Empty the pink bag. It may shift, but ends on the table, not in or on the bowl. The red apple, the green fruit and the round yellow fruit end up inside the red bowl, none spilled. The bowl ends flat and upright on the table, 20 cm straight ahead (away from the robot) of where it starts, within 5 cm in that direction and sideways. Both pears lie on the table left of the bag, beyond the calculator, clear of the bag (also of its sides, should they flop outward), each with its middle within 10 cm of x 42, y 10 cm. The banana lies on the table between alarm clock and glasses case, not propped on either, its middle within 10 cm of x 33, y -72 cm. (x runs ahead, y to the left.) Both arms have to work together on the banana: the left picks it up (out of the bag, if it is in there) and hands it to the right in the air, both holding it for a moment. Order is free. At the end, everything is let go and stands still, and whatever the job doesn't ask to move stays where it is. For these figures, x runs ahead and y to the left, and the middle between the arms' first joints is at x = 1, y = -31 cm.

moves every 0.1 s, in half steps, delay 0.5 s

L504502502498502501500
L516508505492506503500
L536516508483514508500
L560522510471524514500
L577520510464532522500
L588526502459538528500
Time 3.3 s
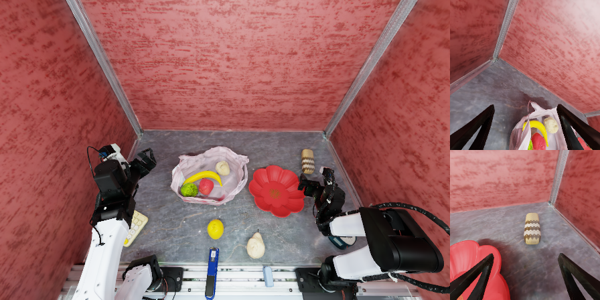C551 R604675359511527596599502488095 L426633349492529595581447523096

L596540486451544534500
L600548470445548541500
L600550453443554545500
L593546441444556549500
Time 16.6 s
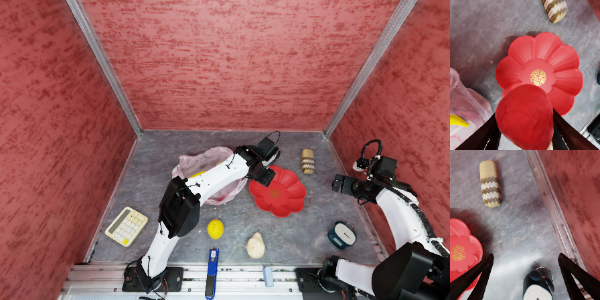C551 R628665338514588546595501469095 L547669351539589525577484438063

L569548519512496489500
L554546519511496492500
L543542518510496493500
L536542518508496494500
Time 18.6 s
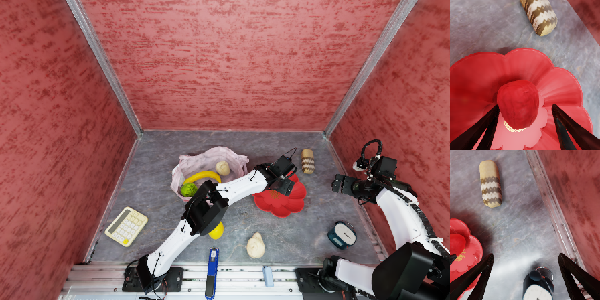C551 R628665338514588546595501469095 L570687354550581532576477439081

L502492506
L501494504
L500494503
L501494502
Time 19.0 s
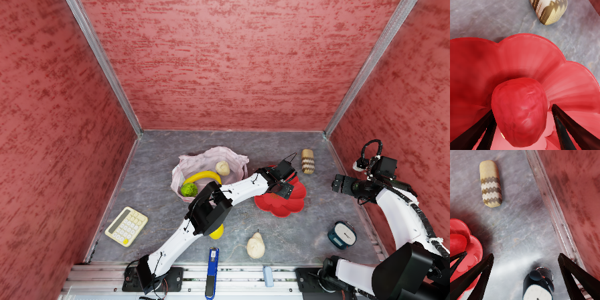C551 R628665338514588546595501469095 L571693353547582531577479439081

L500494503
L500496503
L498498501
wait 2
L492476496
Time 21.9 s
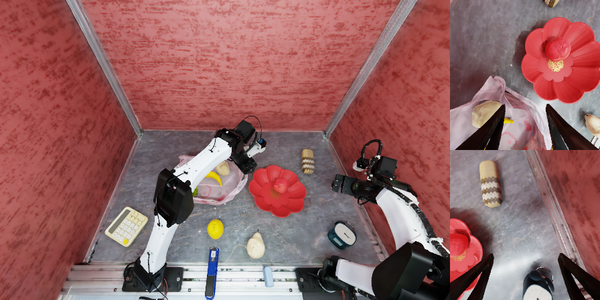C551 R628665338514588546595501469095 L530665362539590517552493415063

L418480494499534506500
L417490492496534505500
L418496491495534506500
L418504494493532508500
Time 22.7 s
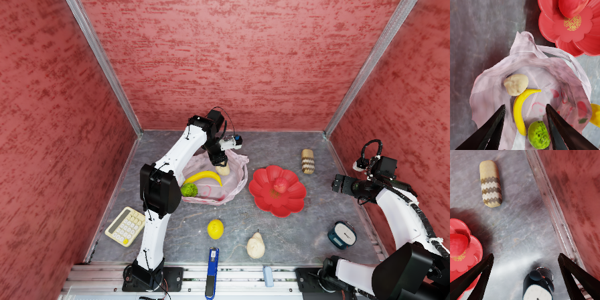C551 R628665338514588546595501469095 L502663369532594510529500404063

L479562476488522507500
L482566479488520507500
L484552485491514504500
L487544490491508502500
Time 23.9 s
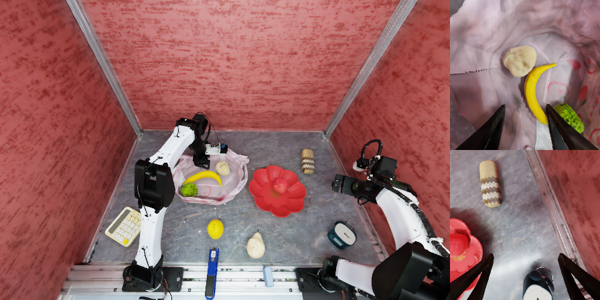C551 R628665338514588546595501469095 L485674372526597504504503400063

L493522480490500500500
L492520479490500500500
L492518479490500500500
L492516479488500501500
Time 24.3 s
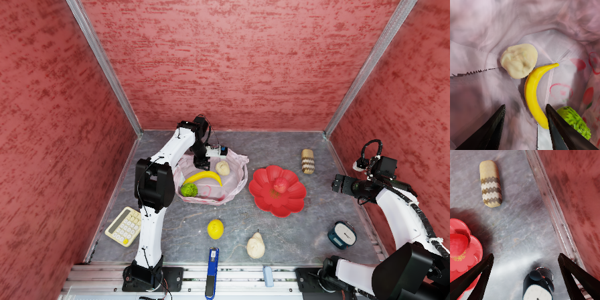C551 R628665338514588546595501469095 L485677373526597504503503400063

L492508483490500500500
L495504486492500499500
L499504488494500499500
L501504492
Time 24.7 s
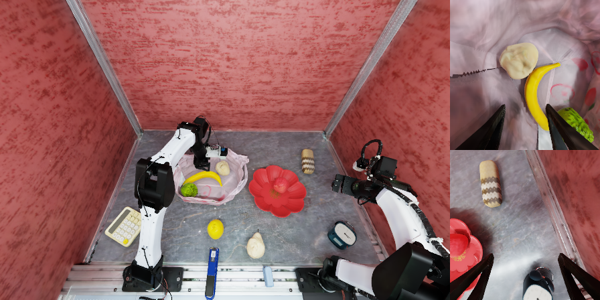C551 R628665338514588546595501469095 L485678373526597504503503400063

L505504494
L505502496
L505500496
L503500498
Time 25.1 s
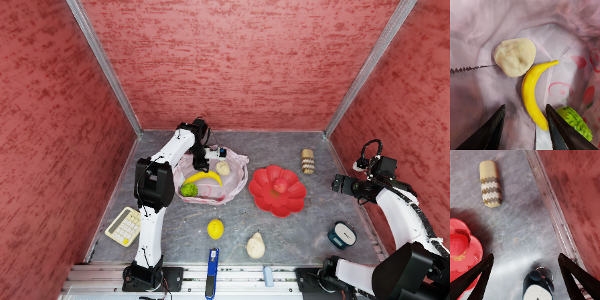C551 R628665338514588546595501469095 L484680371525597502503501400063

hold
hold
L502522499500502500495
L502540499500502500495
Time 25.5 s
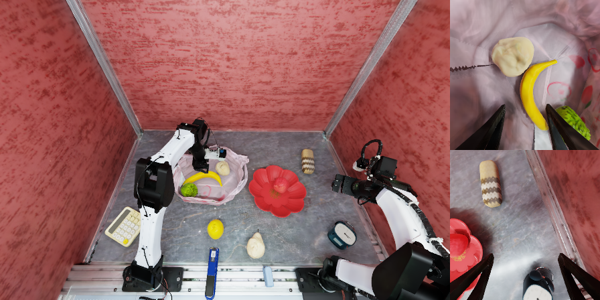C551 R628665338514588546595501469095 L483680371525597500503499400063

L503556500502504499493
L504554509506504498495
L506546515508504497500
L507540520508504497500
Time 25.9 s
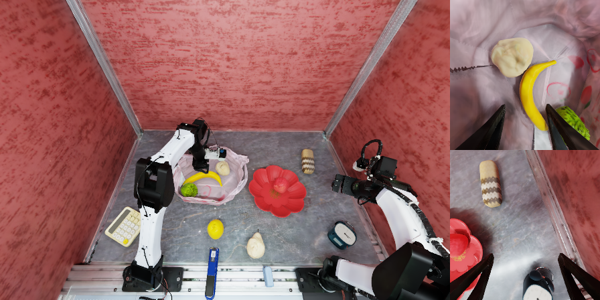C551 R628665338514588546595501469095 L484680370525597500503499400062

L506532521509502498500
L505528516509502498500
L504524515506502498500
L504516515506500498500
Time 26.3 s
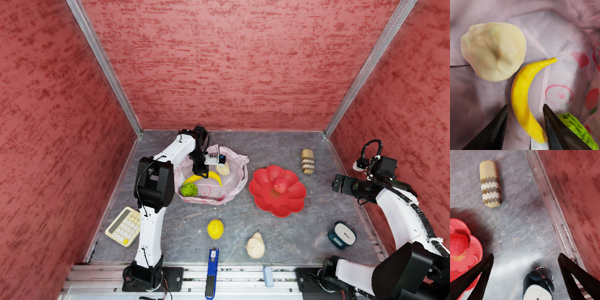C551 R628665338514588546595501469095 L483689367525597496502495400054

L504514515506500498500
L502516513
L503518510
L503518510
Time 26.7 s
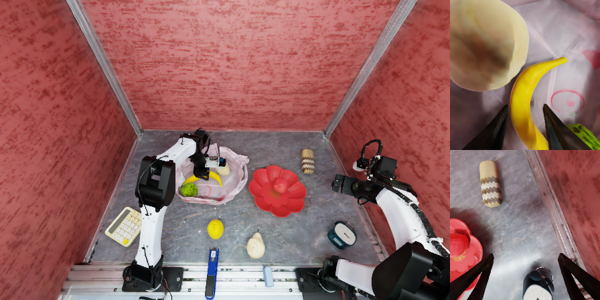C551 R628665338514588546595501469095 L483693368525597497501496400054

L502514509503500500495
L503508510504500499495
L502504509504500499490
L502504509504500499490
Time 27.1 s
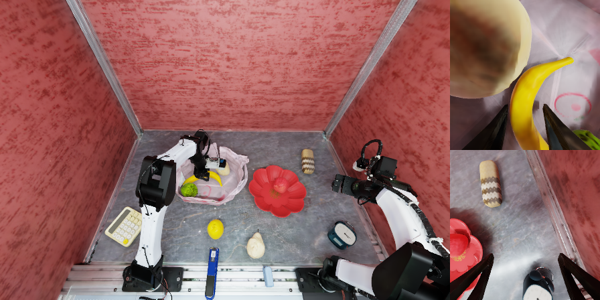C551 R628665338514588546595501469095 L484696368526597497501497400054

L500502507503500500490
L501502504501500502490
L500502503501500502490
L498502501501500502490
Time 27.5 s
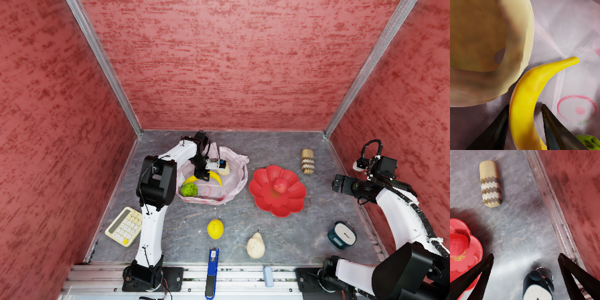C551 R628665338514588546595501469095 L484698369526597498501497400050

L498502501500500500490
L498502501500500500490
L500502500498500501490
L500502500498500501495
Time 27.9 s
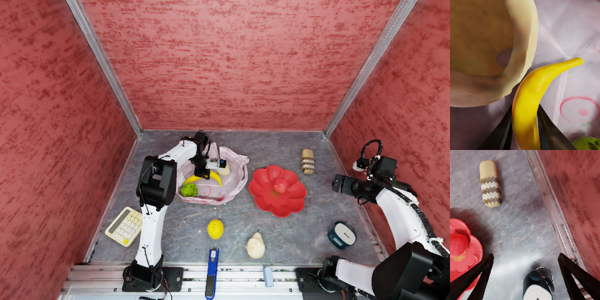C551 R628665338514588546595501469095 L484698369526596499501499400035

R497484500500500503470 L504476499500500500495
R494470499501500504470 L508450497500500500495
R487462500502498509484 L512422499500500500505
R479464496502498513500 L514398502
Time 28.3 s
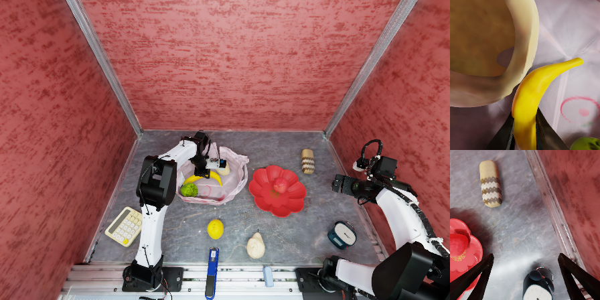C551 R628665338514588546595501469095 L484698370526596499501499400026

R476476491501498514500 L516398501
R465482486503498520500 L518394491
R458480487505496524500 L519388486
R457478489505496524500 L518392487
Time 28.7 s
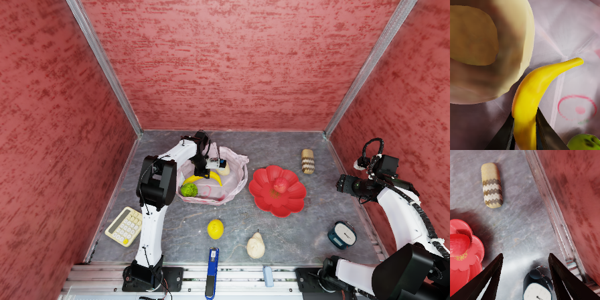C551 R628663339514587547595501470066 L484696369526597498501497400025

R450480490508496527500 L515390486507498500500
R444482489507494530500 L514392482510498497500
R452486489506496525500 L511406484510498497500
R446490488506494528500 L513400488511494484500
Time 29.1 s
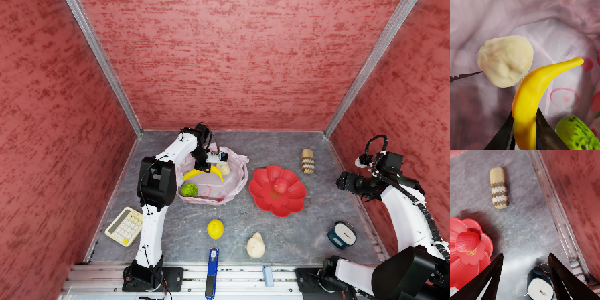C551 R626660339509587548595506471066 L485687370526597498500498400025

R438494487505494531500 L516396491510490473500
R428496484506492535500 L526394488503486460500
R424498479506492538500 L536392488497484452500
R420500480504490539500 L542400486493484448500
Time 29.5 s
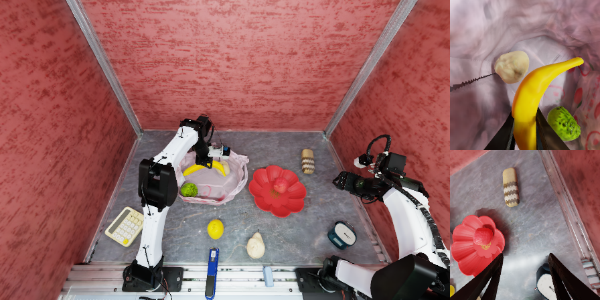C551 R620657338498586551594518473066 L488675370526596498500498400025

R418500481505490541500 L549408479489484446500
R418500481505490541500 L546422475487486452500
R420498483505490541500 L542428476486488458500
R420492487507490540500 L538432481488488464500
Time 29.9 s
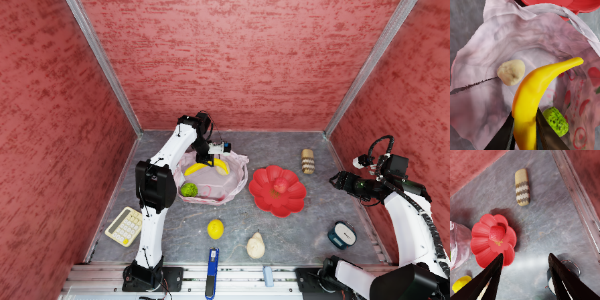C551 R613654337487582555592531475066 L491667368535594498503497400025

R423490490509490538500 L533436481486490468500
R424490489510490540500 L539438479481488464500
R427488489510490540500 L545440474473486460500
R426486491511490539500 L545444477473486463500
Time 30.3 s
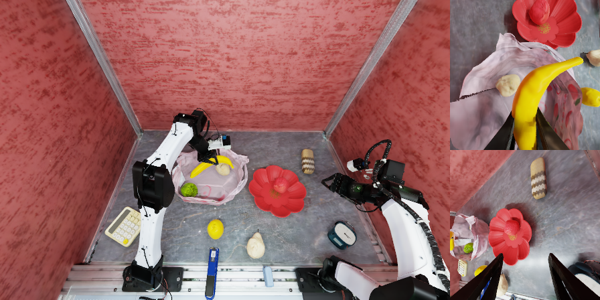C551 R604654334472577557586547479066 L497662366554584493508487401025

R426484491511490539500 L540452477472488466500
R426484491511490539500 L537458480474488472500
R430484493511492539500 L536464481474490475500
R431484494511492539500 L534466482475490476500
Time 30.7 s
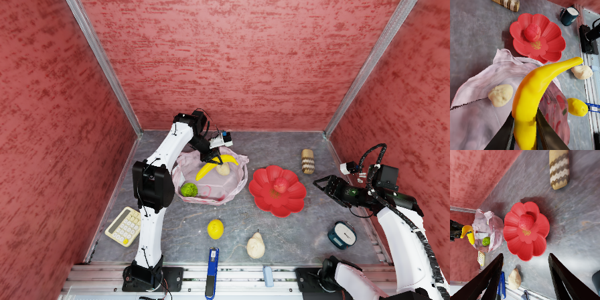C551 R594653332458569559577561484066 L502658364565575488510476403025

R432482493511492539500 L537466483476490475500
R434478495511492539500 L538470481475490476500
R435476496513492538500 L540466483478490477500
R435476496513492538500 L547454483481488467500
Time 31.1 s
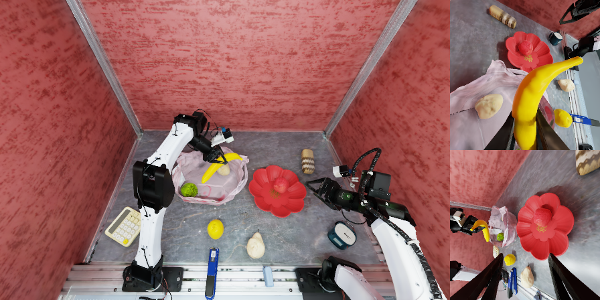C551 R585652331447559560568572489066 L506654362574565484512464408025

R436476495513492538500 L554446479479484458500
R438472497513492538500 L559432476481482452500
R440470497515494536500 L564412482488480447500
R440468497515494536500 L567398490493480443500
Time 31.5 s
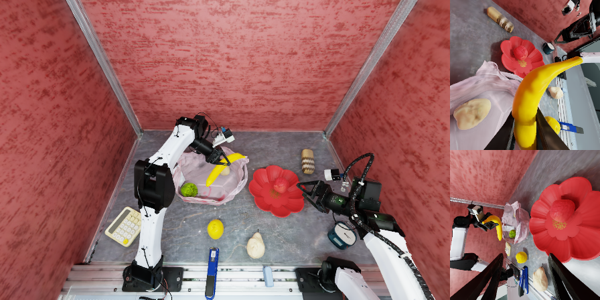C551 R575652329436547561555583494066 L509654359580557480514450415025

R444466499516496535500 L566396495494482442500
R446464501517498537500 L566396498494482442500
R447462502519500536500 L566396495493482440500
R452462506519502533500 L565394487492480439500
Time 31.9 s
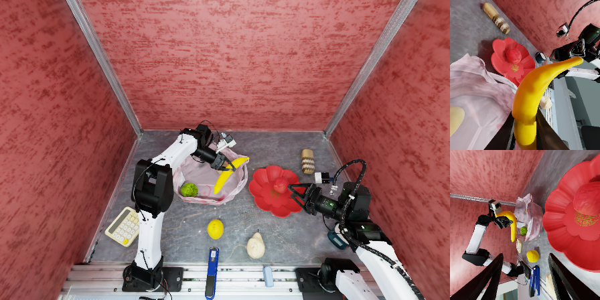C551 R563651327425531559538592499066 L516658354588541478515430430025

R461464511517504530500 L564386479492480439500
R471466514516506525500 L558382474495482439500
R480466513516506521500 L552384473498482444500
R486470511515504516500 L542392476500484450500
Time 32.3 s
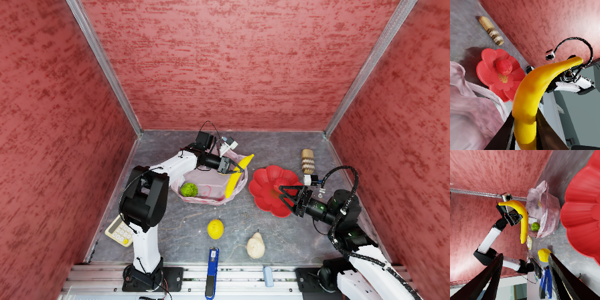C551 R553650325418516555522597504066 L523656352596523485510420441025

R489474508514504512500 L533406481503486458500
R488480504512502509500 L523422488505488466500
R487484502509502508500 L515430496508488474500
R487488502509502508500 L513440498508490477500
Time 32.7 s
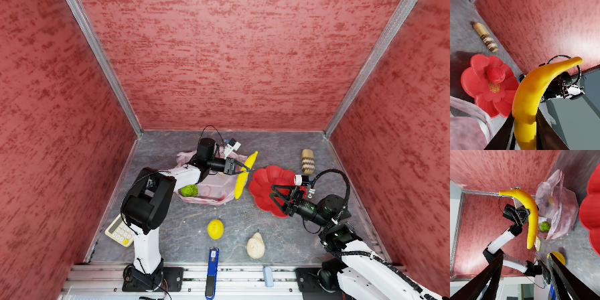C551 R546649325416506554512599506066 L529655352599511489504415448025

R490490503508502507500 L513454498507492482500
R496490501506502505500 L509464498508492487500
R499488498506502505500 L503468500509494488500
R500490497505502504500 L500470503510494490500
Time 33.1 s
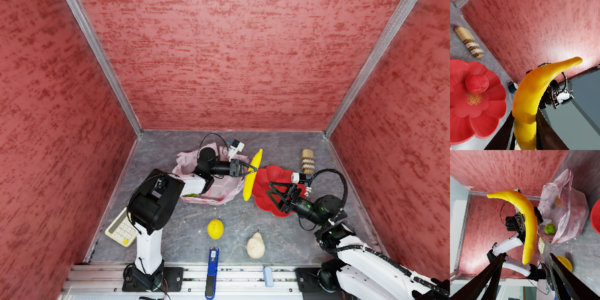C551 R543647327416500555506599509066 L536647347600494494492412453025

R500494497505502504500 L500470500510494490500
R499496496 L500470500510494490500
R499498496 L500474500510496493500
L500480497506498495500
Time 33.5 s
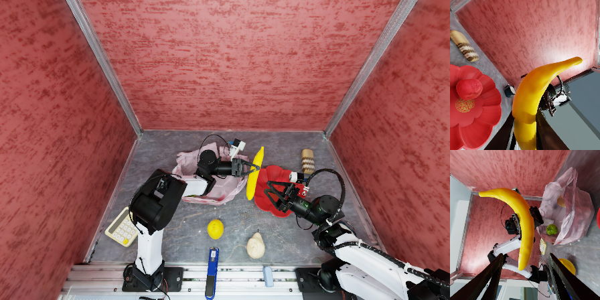C551 R542647328417498555504599510066 L537644347599490496489412453025

L499484498
L500488497
L500490497
L500490497
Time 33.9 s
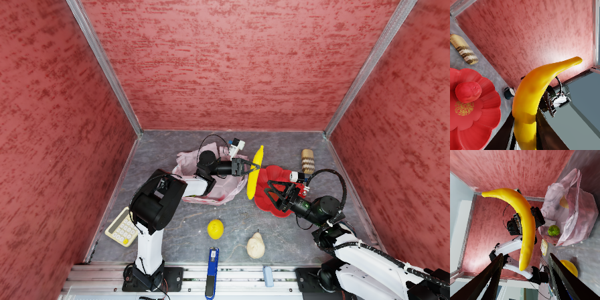C551 R542645328417496556503599512066 L537642347599487497488413452025

L499490498
L499490498
L499492498
L499492498
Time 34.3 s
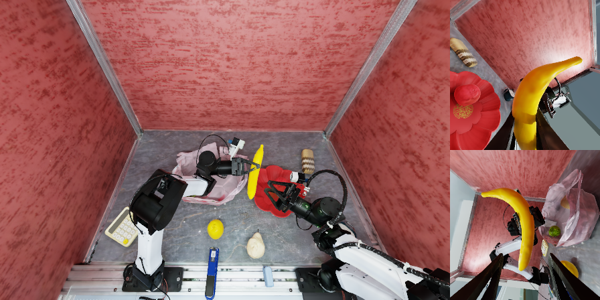C551 R542645328417495556503599513066 L537641347599486498487414450025

L499494498
hold
hold
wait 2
R484498509
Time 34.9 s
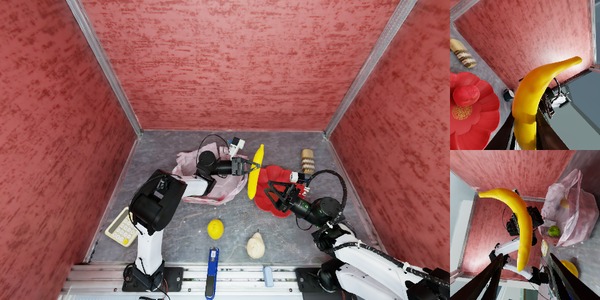C551 R542645328417495556503599513066 L537641347599486498487415450025

R469496518
R459488528500500500495
R461468534505502504495
R468454534510504507490
R481458524510504507492
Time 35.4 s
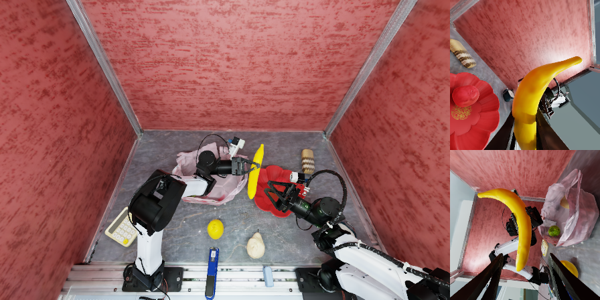C551 R542646328417495556503599513066 L537640347599486498487415449025

R484466522509504506500
R486468521508504504500
R481468522508502504500
R484468519508502504500
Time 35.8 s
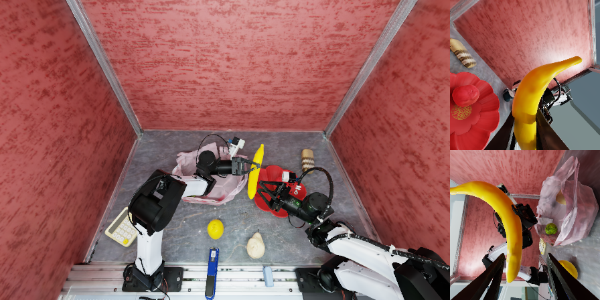C551 R535649330416500554505600507060 L537640347599486498487415450025

R486470518508502504500
R486472518508502504500
R484470519508502504500
R488472517508502504500
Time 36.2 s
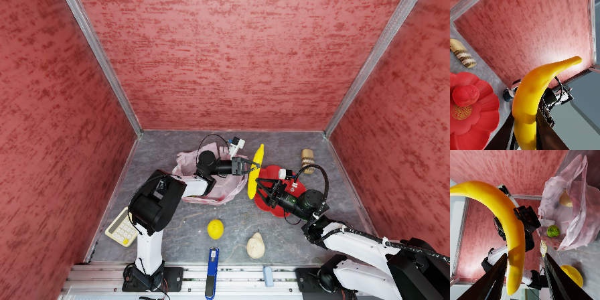C551 R533648332416500555505600508054 L537640347599486498487415450025

R491472514508502504495
R496474511508502504495
R494474509508502504490
R496476508508502504490
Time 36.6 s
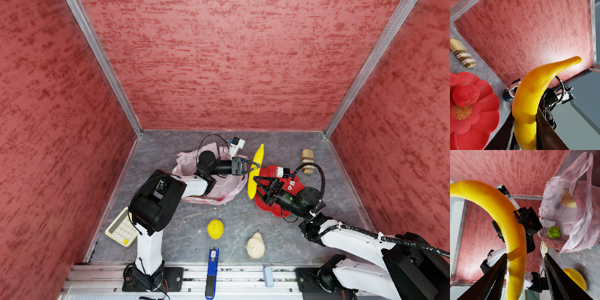C551 R530648334416500555505600508054 L537640347599486498487415450025

R497478510507502502490
R499482508504500502490
R499488506504500502490
R500496503503500500490
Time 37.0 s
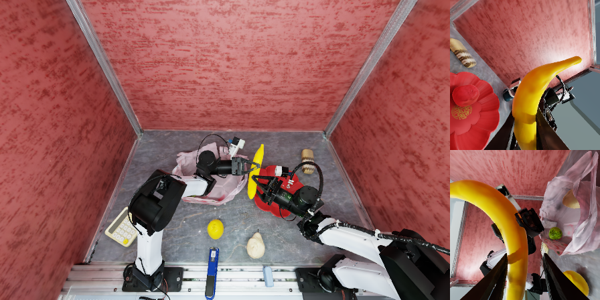C551 R529647335417499555505600508048 L537640347599486498487415450025

R500500500500500500490
R501498502502500499490
R501498502502500499490
R500498500500500500490
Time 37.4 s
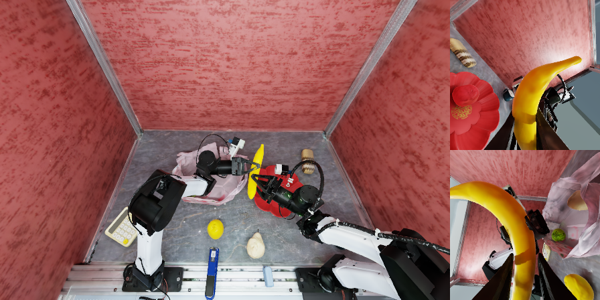C551 R529645336417497555503599511032 L537640347599486498487415450025

R499498498500500500495
R499498498500500500495 L500500500502500499540
R500498500500500500495 L501500502502500499540
R501498502500500500505 L501500502500500500524
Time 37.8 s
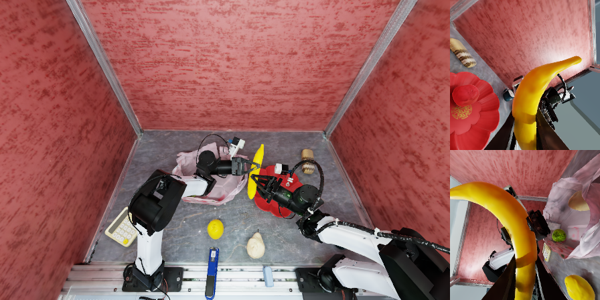C551 R529644336417496555503599511022 L537640347599486497487415450025

R500500500
hold
hold
R523504488498500497500 L484502502
